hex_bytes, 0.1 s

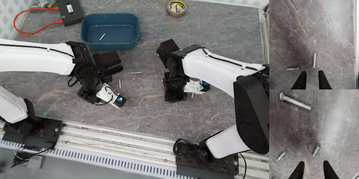R 128 684 288, 0 100 -1, 5 -1 -100, 33. L -139 677 282, -1 100 0, -49 -1 -87, 23. Camera 728, -1 91 42, 100 1 0

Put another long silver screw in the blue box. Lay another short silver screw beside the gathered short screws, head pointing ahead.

800800800800800800A52800800800800800800BEB
